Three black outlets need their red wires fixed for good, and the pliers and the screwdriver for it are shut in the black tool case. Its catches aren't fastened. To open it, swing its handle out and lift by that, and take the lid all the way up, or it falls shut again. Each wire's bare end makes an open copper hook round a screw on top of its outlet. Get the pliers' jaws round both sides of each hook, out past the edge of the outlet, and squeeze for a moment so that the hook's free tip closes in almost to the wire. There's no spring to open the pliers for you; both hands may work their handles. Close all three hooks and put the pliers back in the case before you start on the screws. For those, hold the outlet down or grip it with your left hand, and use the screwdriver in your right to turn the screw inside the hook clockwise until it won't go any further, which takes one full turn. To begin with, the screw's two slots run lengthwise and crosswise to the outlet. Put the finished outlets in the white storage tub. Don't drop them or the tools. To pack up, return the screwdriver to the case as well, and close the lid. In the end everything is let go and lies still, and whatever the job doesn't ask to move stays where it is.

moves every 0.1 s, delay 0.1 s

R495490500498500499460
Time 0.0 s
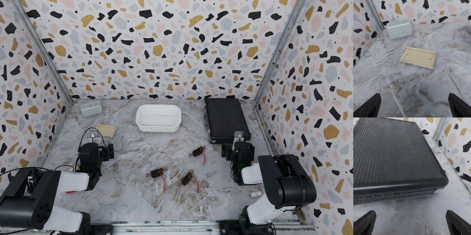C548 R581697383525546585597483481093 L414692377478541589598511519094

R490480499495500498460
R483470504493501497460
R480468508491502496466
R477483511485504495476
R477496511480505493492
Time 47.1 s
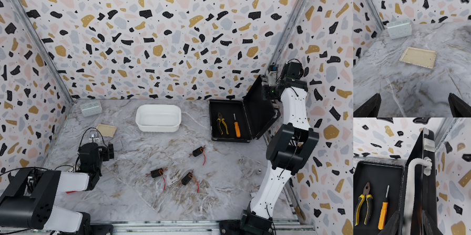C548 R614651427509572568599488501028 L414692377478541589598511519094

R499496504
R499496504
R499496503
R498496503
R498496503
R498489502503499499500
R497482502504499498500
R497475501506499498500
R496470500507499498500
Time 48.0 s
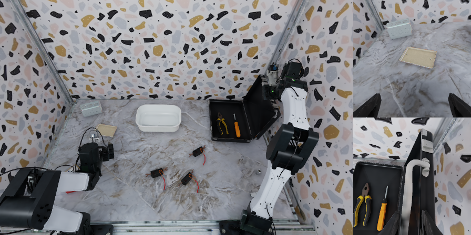C548 R614650427509571570599487500028 L414692377478541589598511519094

R496469499506499498500
R495466498507499497500
R496469497506499498500
R496478496504499498500
R495480496504499499500
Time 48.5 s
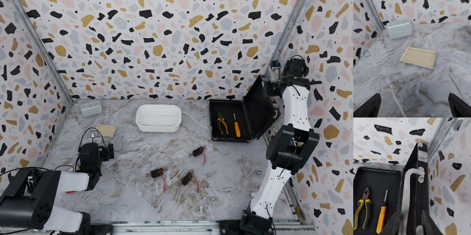C548 R614645428510569572599486500028 L414692377478541589598511519094

R495481496504499499500
R496482496504499499500
R495482496504499499500
R496482496504499499500
R496483496503499499500
R496487497
R497493499
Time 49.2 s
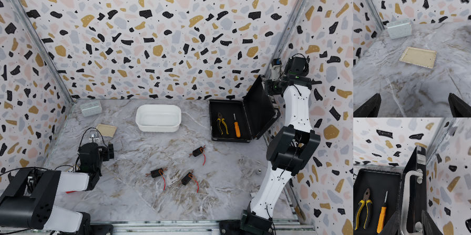C548 R614641427511566574599485499028 L414692377478541589598511519094

R497499500
R498502501
R499502501
hold
R500502501
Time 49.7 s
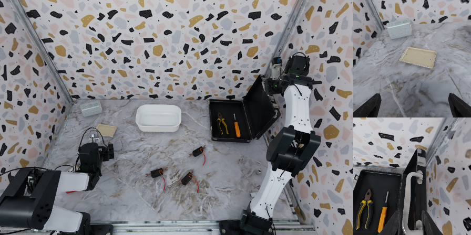C548 R613640427511566574599485500028 L414692377478541589598511519094

R500503501
R500503501
R500503501
R500503501
R500503501
R481503506500496500500
R436503515500486500500
R395502519501478501500
R395502515501478501500
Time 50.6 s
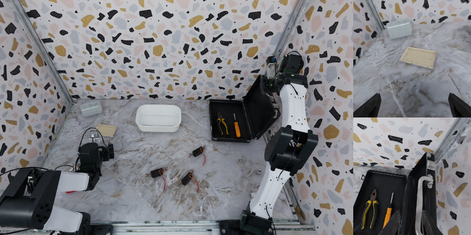C548 R597640431502566575598485511028 L414692377478541589598511519094

R436502507501486501500
R483502501501496501500
R513502500501503500500
R514502500501504500500
R508499500
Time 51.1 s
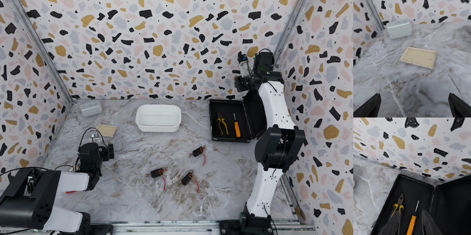C548 R579641433490566574596486525028 L414692377478541589598511519094

R506498500
R506497500
R505496499
R504495499
R502496499
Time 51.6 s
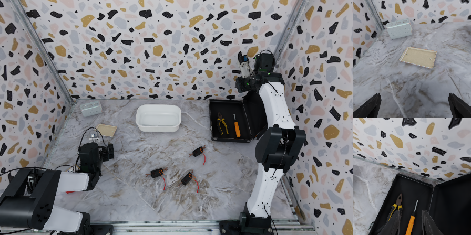C548 R580641433491566575596486524028 L414692377478541589598511519094

R501498500
hold
hold
hold
hold
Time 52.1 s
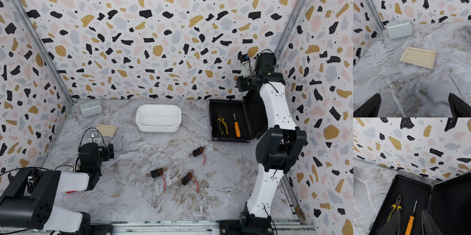C548 R580640433492565576596486523028 L414692377478541589598511519094

R499516496497501500500
R498531492495503501500
R497542489493504502500
R497542490494505502500
R497536492496505502500
R495534493497505502500
